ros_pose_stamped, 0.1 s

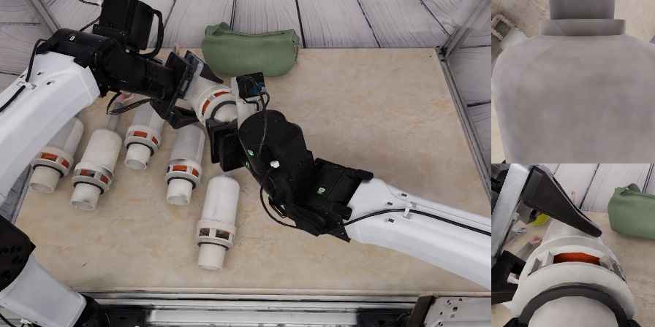R 325 40 244, 81 48 -35, 42 -88 -22, 63. L 392 87 225, 26 -67 -70, 58 -47 67, 72. Camera 5 1 695, 47 2 -88, 1 -100 -1
right_pose: {position: {x: 0.3245, y: 0.0401, z: 0.2443}, orientation: {x: -0.813, y: -0.120, z: -0.527, w: 0.215}}
right_gripper: {position: 0.0635}
left_pose: {position: {x: 0.3924, y: 0.0867, z: 0.2252}, orientation: {x: 0.858, y: 0.334, z: -0.002, w: 0.390}}
left_gripper: {position: 0.0715}

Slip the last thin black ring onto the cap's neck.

right_pose: {position: {x: 0.3267, y: 0.0414, z: 0.2405}, orientation: {x: -0.814, y: -0.121, z: -0.526, w: 0.214}}
right_gripper: {position: 0.0469}
left_pose: {position: {x: 0.3903, y: 0.0851, z: 0.2246}, orientation: {x: 0.860, y: 0.332, z: -0.004, w: 0.388}}
left_gripper: {position: 0.0541}
